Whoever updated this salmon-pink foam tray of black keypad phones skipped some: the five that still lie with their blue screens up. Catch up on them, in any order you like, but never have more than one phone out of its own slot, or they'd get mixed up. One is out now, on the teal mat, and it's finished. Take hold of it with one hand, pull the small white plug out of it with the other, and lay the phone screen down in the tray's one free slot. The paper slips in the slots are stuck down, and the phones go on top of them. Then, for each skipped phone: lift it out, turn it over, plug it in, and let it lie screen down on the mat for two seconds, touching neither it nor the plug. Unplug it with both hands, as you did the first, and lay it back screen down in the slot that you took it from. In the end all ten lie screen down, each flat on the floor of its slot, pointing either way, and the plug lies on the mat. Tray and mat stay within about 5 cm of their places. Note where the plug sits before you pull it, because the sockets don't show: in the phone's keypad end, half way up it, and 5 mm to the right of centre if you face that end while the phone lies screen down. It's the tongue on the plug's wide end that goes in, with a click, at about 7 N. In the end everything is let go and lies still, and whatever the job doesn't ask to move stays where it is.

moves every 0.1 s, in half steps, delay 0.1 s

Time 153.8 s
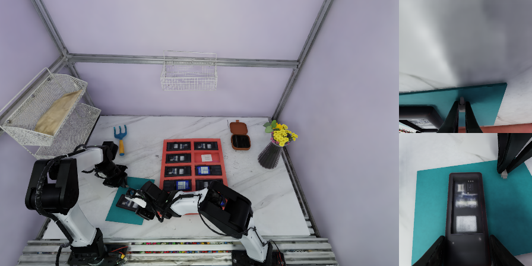C550 R439711324432571518526500596055 L417714347522597492527502596009

R502500499497498499487 L500500500500500500492
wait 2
L500496500
L500492500
L494490496
L488488490
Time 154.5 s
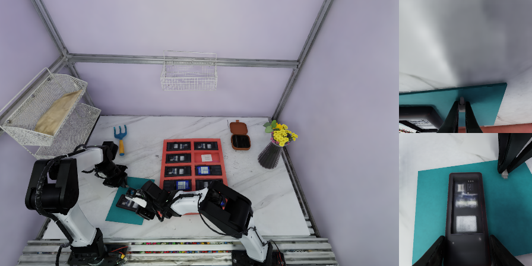C550 R439711324432571517526501597055 L417714347522597492527502596009

L475488479500498500492
L463488469
L457488461501496502492
L459488460
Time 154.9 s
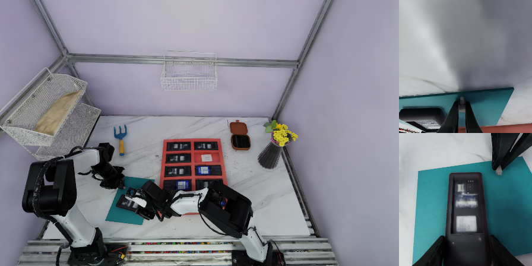C550 R439711324432572517526501597055 L414714345524597492525502597009

L470490460
L474492460
L483492472
L486492475
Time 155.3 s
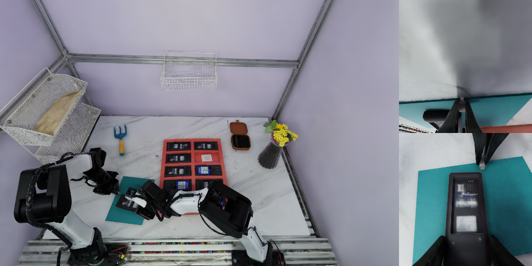C550 R439711324432572517526501597055 L409714338524597493524501597009

L490492478
L490494474
L488492481
L487494483
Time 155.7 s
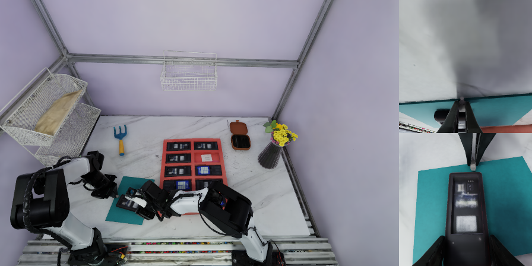C550 R439711324432572517526501597055 L409714335524597492525501597009

L488494485
L489494483
L490494485
L491494488
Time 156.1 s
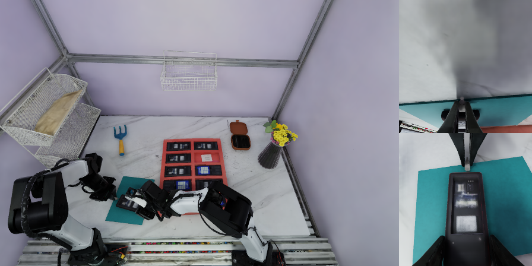C550 R439711324432572517526501597055 L408714332525597492525501597009

L492494495
L491494499
L491494499
L491494499
L491494499
L494494500
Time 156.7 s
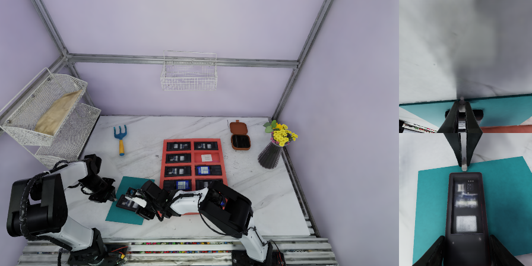C550 R439711324432572517526501597055 L408714331524597493525501597009

L496496500
hold
hold
hold
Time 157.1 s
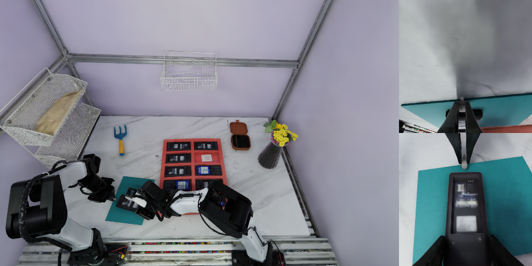C550 R439711324432572517525501597055 L407713331523597494525501597009

hold
hold
hold
hold
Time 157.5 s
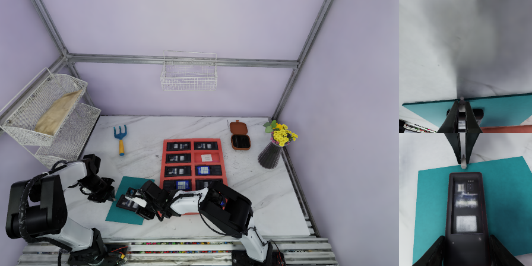C550 R439711324432572517525501597055 L407713331523597493525501597009

hold
L504498500
L508498499
L510498498
L513500495
L512502493
L511504494
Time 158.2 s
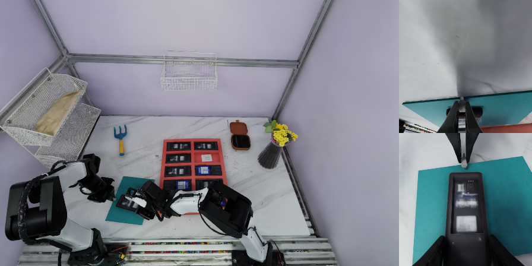C550 R439711324432572517525501597055 L407712331523597494525500597009

L509504496
L507504497
L507504497
L507504497
L507502497
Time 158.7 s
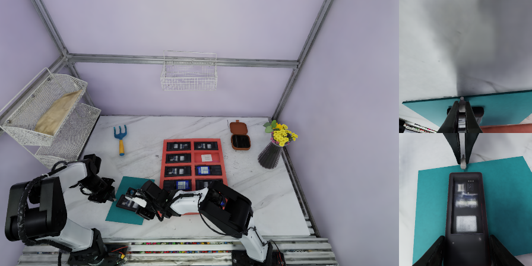C550 R439711324432572517525501597055 L408713330523597494525501597009

L504502500
hold
hold
hold
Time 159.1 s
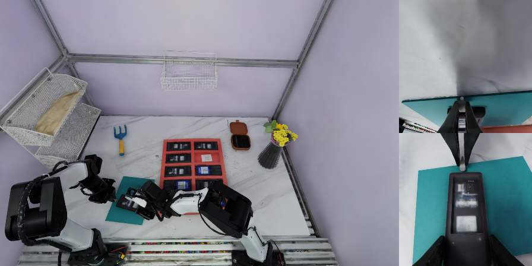C550 R439711324432572517525501597055 L409713330523597493525501597009

L516500492498500494492
L530500482494500489492
L528498483495500491492
L522498485495498491492
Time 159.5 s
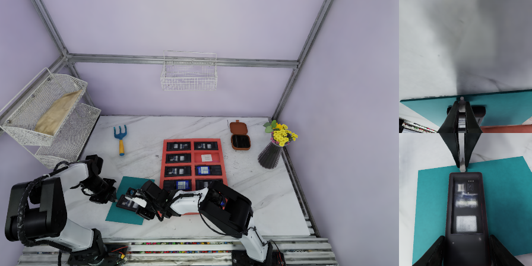C550 R439711324433572517525501597055 L409713330522597493525501597009

L522498485495500491492
R497500499501500502490 L532498477492500484492
R496500500 L543496471488500481492
R494500500 L549496465486500475492
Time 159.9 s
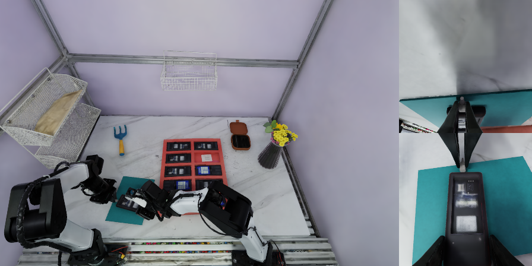C550 R439711324433572517525501597055 L410713330522597493524501597009

R494498500 L552496461484502474492
R491498499501500504490 L551494459484500474492
R491498499 L554494456481500471492
R489498500 L560494454480500469492
R489498500 L565492450479500467492
R489498498 L568492447477500466492
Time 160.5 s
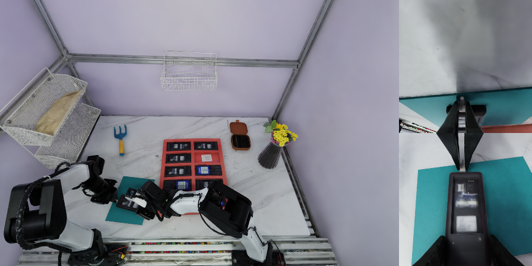C550 R439712324433572517525500597055 L411713329522597494524501597009

R487498499500500506490 L568492447477500466492
R489498498500500506490 L566492447477500466492
R489498498500500506490 L566492447476500464492
R487498499500500506490 L566492447478500464492
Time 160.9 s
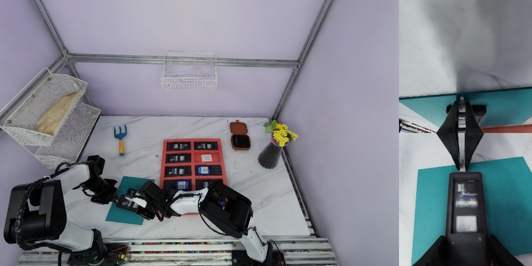C550 R439712324433572517525500597055 L411713329522597494524501597009

R487498499500500506490 L566492447478500464492
R489498498 L566492449478500464492
R489498500 L566492447476500464492
R489498500 L566492449476500464492
R489498500 L566492449478500464492
R489496500 L566492447476500464492
R491494499 L548492463483500472492
R495494498499500503490 L529494476489500483492
R499492496 L514494491495500491492
R501490497 L497494503499500498492
R501490497 L497494503
R505486496498500501535 L497494503499500498540
R509482495498500501535 L499494503499502498540
R509482495500498500524 L485494506499502498535
R507480497 L476494509499502498508
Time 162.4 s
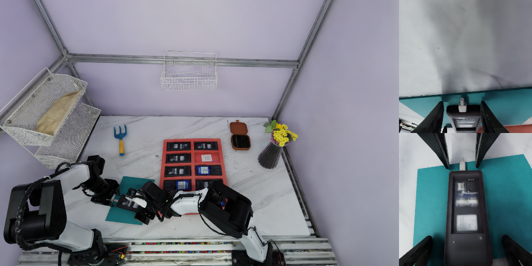C550 R440712324433572517526501597088 L411713329522597494524501597049

R504476499 L474494510
R504476499 L480496510502504510500
R504476499 L489498504504504522500
R504476499 L491498504506502534500
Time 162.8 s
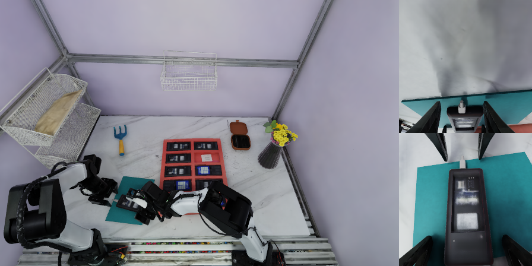C550 R440712323433573517526502597088 L408712330521598495523500597054

R502478499 L488498502510500543500
R501484502 L482498504512496549500
R501496502 L477500507513494553500
L476500509513492553500
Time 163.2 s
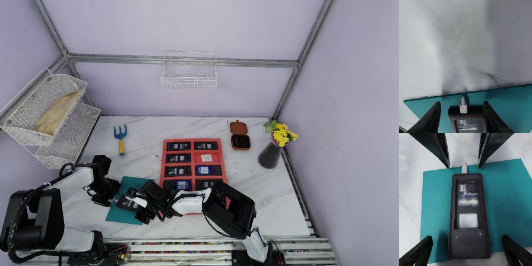C550 R440709323432572516525501597088 L409712329503600498527501596054

R501504502 L476498509515492550500
R501504502 L480498510514492542500
L486498508512492532500
L486498508508492522500
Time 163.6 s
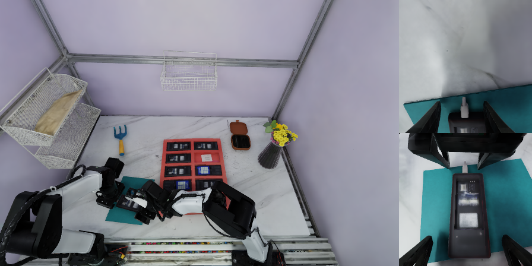C550 R440709323432572516524501597088 L409713329482598503527502596054

R499506503 L492498507506492515477
R497510503 L498500505504494511477
R497510503 L499502503503496507488
R496514506500502500492 L495502504502498506500
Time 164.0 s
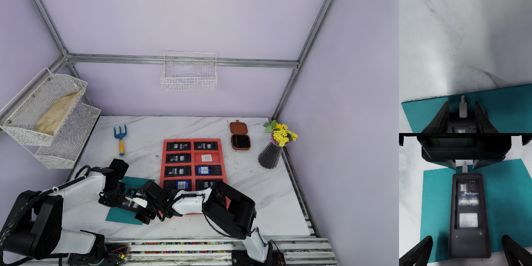C550 R440709323432572516524501597088 L410712329477597505525501597032

R494518507500502500492 L491502504500498506500
R494518507500502500495 L491502504500498506500
R494518507 L490502502500500506500
R493518505 L490502502
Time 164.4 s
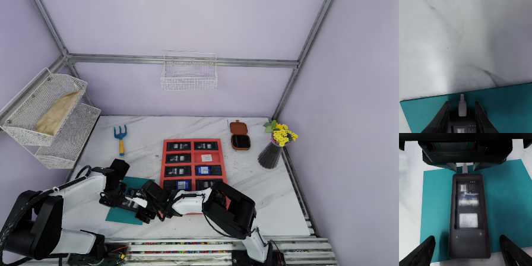C550 R440709323432572516524501597081 L410712330477597505524500597032

R494518507 L492502501
R496516506 L494502500
R496506506 L497502499
R493496505
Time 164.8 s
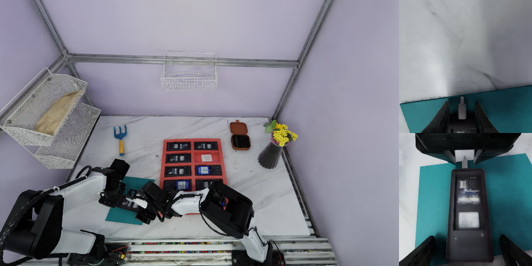C550 R440712323433573516524501597081 L409713330475597506524501597032

R493492505
R496494506
R497496503
hold
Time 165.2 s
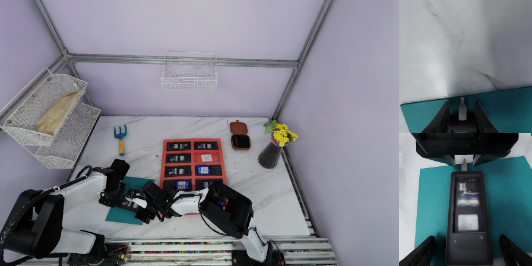C550 R440711323432572517524500597081 L409713330474596506524501597032

hold
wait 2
R500500500500500500460 L500500500500500500468
R500500500500500500460 L500500500500500500468
R500500500500500500479 L500500500500500500488
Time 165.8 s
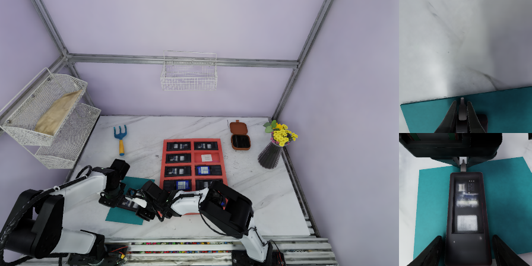C550 R440711324432572517525500597058 L409713330474596506524501597010

R502500499498500501487 L500502500499500498492
R502502499498500501487 L500500500500500500492
R501500497498500501487 L500500500500500500492
R501502497
R501500497
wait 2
L492500501500498504492
L483500500501498508492
R511514494498500494490 L462498501500496517492
R522526492495500487490 L445498502501496525492
R534538489493500481490 L428494502502494533492
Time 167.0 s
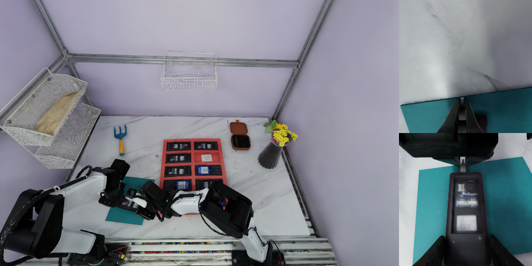C550 R439711324432572517525501597055 L409713330473596506524501597008

R546548487491502476490 L413492501503492542492
R543548484491500476490 L439492502501496530492
R543548484492500478490 L464490507503500518492
R533532485493500481490 L485486510503502501492
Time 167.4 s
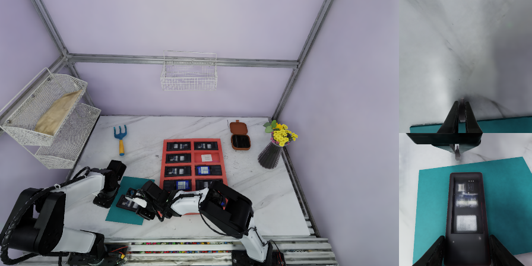C550 R439711324432572517525501597055 L399713329459591504521504598008

R527522488494500485490 L493482511503502490492
R522512490496500489490 L500478513503504484492
R522512490496500489490 L506478515503504484492
R516506492496500491490 L511476517504504483492
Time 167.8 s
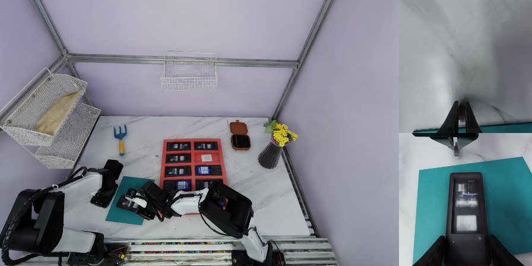C550 R439711324432572517525501597055 L397712329461592503521505598009

R514500492497498493490 L510478515503504484492
R511494494498498494490 L511478513503504484492
R507490495 L509478514504504483492
R505484496499498496490 L509476514504502483492
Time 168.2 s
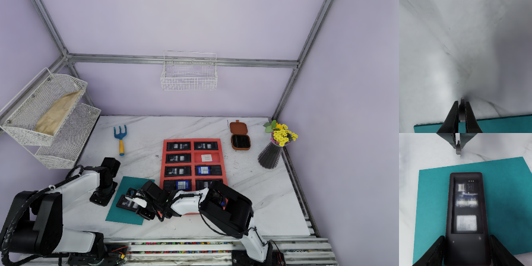C550 R439711324432572517525501597055 L398711330467594503523505597009

R501480497499498498490 L509476514505502485492
R499478498 L509476514505502485492
R500478496 L509480514505502490492
R501480497 L506482511505500492492
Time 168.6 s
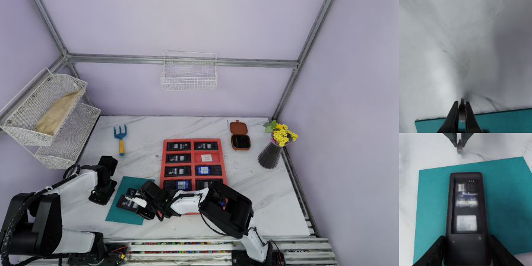C550 R439711324433572517525501597055 L399710331472596503524504597009

R501480497 L504482511506500493492
R501480497 L504482511507500495492
R501480497 L502482512507500495492
R501480497 L502484512506500498492
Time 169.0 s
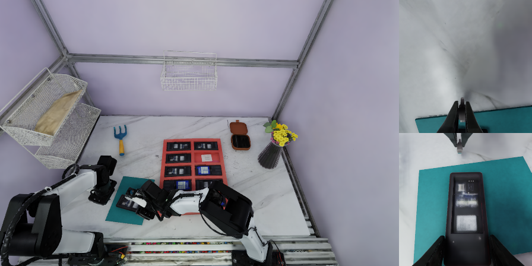C550 R440711324433572517525501597055 L399709331474596504524503597009

R500482500 L501490508
R496484501
R495486504504500505490
R493486505504500505490
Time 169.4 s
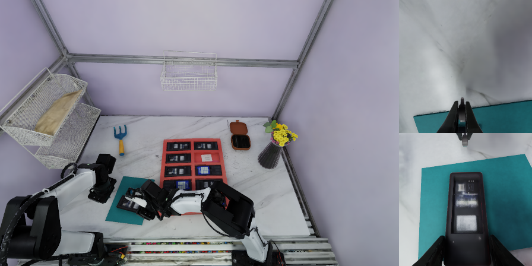C550 R440710323434574515524502597055 L400708332474597505524501597009

R493490505504500505490
R495494504
R495496504
R497498503
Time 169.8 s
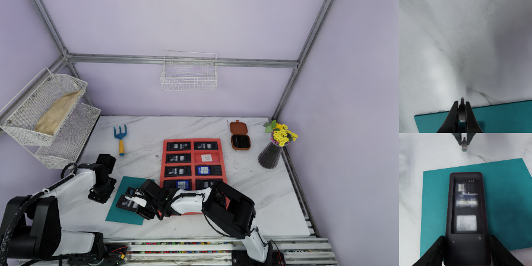C550 R440709323433573516524502597055 L400708332474597505524501597009

hold
hold
R503504501
R504506500
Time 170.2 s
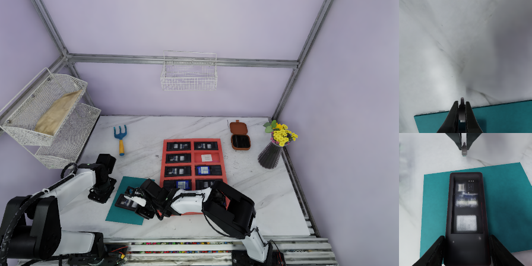C550 R439708323432571516524501597055 L400708332474597505524501597009

R504506500
R504506499
R504506499
R504506499
R504506500
R504506499
R504504499
R502504499
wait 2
R499490498 L510502509
R499478498 L520504518
R500462500 L530508529
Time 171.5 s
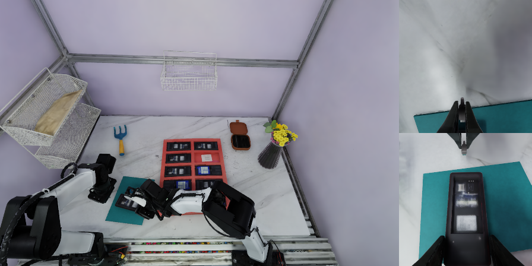C550 R440708323432572516524501597055 L400708333474597506525501597009

R499446503 L536512533498500501492
R498436507 L537514535
R499432509 L538512537
R519444523501498502490 L538512537
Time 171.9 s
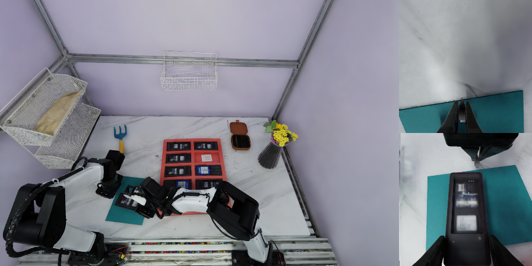C550 R440703323433572516524501597055 L406709338475597506527501596009

R541454534499496498490 L538512537500498500492
R560468550499492498490 L530514529
R569480553497490499490 L526514522
R571488548497488499490 L520516514
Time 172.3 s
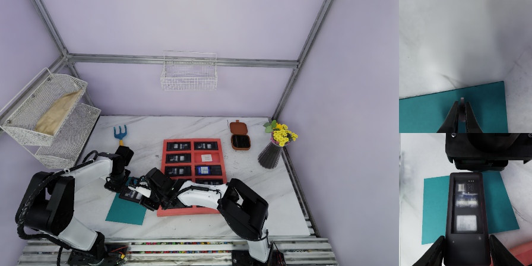C550 R447697330433572517525500597055 L412709345475597507528500596009

R547496523497488497490 L514514508
R546500515497484497490 L510514505
R552500519495484498490 L508514503
R566500527495482498490 L510516505
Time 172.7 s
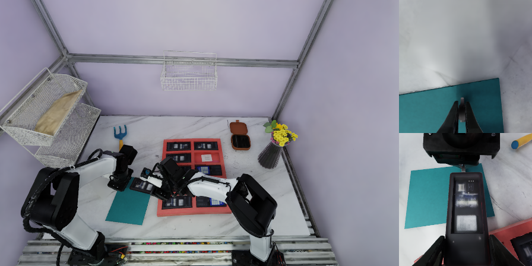C550 R456696338433573516522499597055 L414710346475597507527500596009

R557496526495488498490 L508516505
R556498524495486498490 L505516502
R556500519495484498490 L503516501
R563498525493482498490 L502516499
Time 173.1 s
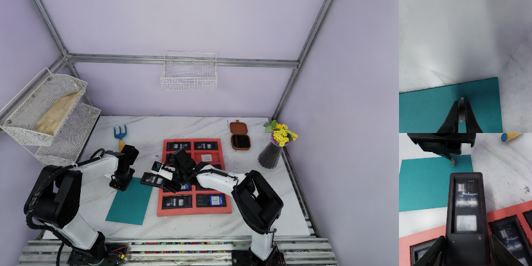C550 R466696345434574515520498598055 L415711347475597507527500596009

R551494521494486500490 L501516497
R550490524496484500490 L500516496
R548486525496482501490 L500514496
R554484535497482503490 L500514494
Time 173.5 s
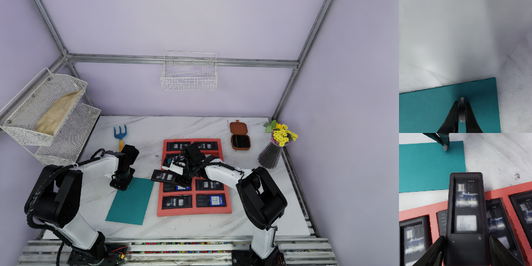C550 R476696352436576512517499599055 L415712348475597507527499596009

R547492527494486502490 L502514493
R548500525492484501490 L502514493496500501524
R549506522489482500490 L500512494496500501524
R556512528489482498490 L500508494498500501518
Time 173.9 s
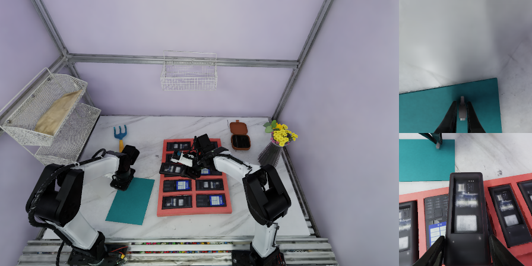C550 R485693359435575512513495599055 L415713348475597507527500596022

R548516520487486499490 L498506494
R549518518487486499490 L497504493
R551518517485484499490 L497504493
R559514527485482499490 L498502494
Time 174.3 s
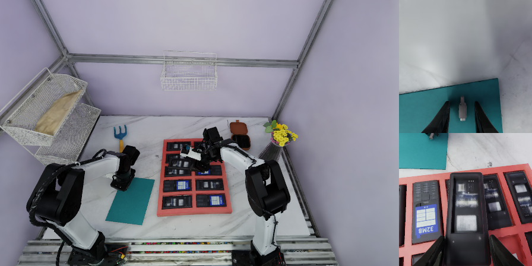C550 R494692367436576510510494599055 L415713347475597506526500596031

R549516518485486501490
R550516513484486502490 L500492500499500496500
R549518511481484501490 L500484500496500491500
R556514524484484502490 L502476499496500484500
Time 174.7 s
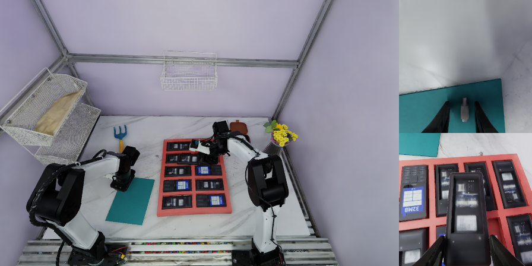C550 R504692374437577509506494600055 L415713347475597506526501596031

R548516514484488502490 L504474500496500484500
R552518508482488503490 L506464504497502480500
R550516507480486503490 L509456507497502475500
R548516514481486505490 L507452508498502473500
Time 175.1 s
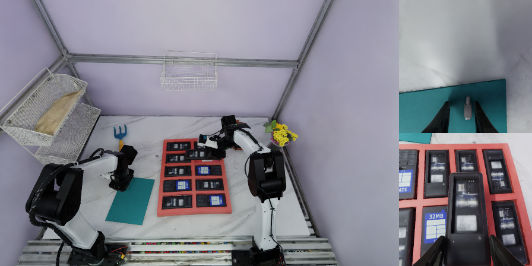C550 R514692382438578507502492600055 L415713346480598502525503597031

R541520502481490505490 L508456505500504477500
R535524491478490504490 L509458501498504477500
R524524489479490506490 L511458500498504477500
R519522495479492506490 L510456503500504477500
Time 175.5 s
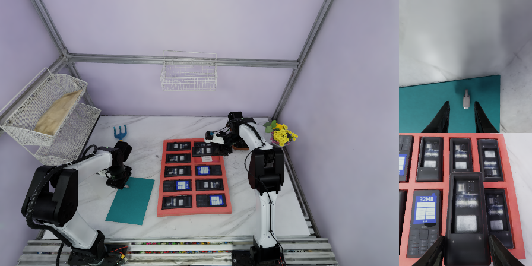C550 R522692388439579505498492600055 L415709346489599499525503597031

R517526489479494506490 L510458505500504478500
R513530482479496506490 L510466503503504484500
R504532477479496508490 L508472503502504489500
R500534478479498508490 L506474504503504490500
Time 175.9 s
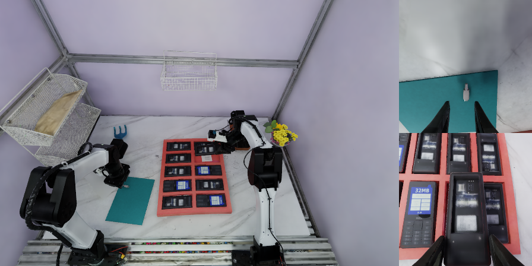C550 R525694390440580503495493600055 L416707346496600497525504597031

R499532479481498507490 L504474505503502492500
R497534480481500507490 L503476507506502493500
R497534480481500507490 L503480507507502495500
R497538480481500507490 L503486503
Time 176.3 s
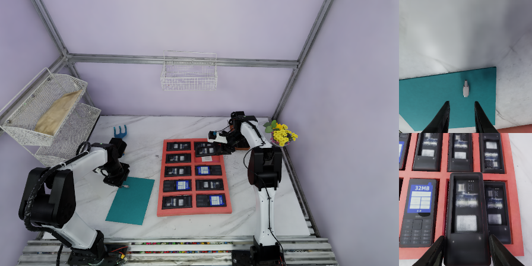C550 R525695390440580502494493600055 L416705346498600498526502596031

R496538478481500507490 L501494504
R496538478479500508490
R496534478479502508490
R497532480481502507490
